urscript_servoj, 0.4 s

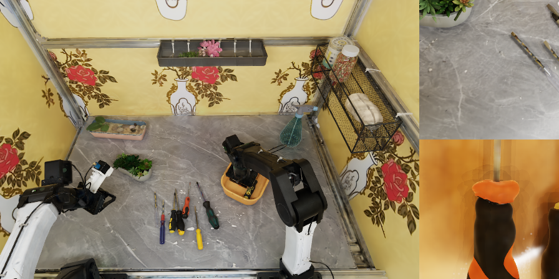R joints 23 110 74 -48 7 54, 350 -181 37, 16 -8 -98, -52 -86 -1, 24. L joints 11 60 47 -54 27 33, 237 274 151, 43 -38 -82, -50 -85 13, 31. Camera -130 -63 889, 63 0 -77, -1 -100 -1
servoj([0.4042, 1.9113, 1.2887, -0.8308, 0.1250, 0.9502]) # right
rq_move(187) # right
servoj([0.1866, 1.0401, 0.8195, -0.9435, 0.4641, 0.5745]) # left
rq_move(168) # left

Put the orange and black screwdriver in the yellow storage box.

servoj([0.4012, 1.9254, 1.2631, -0.7932, 0.1068, 0.9347]) # right
rq_move(255) # right
rq_move(165) # left
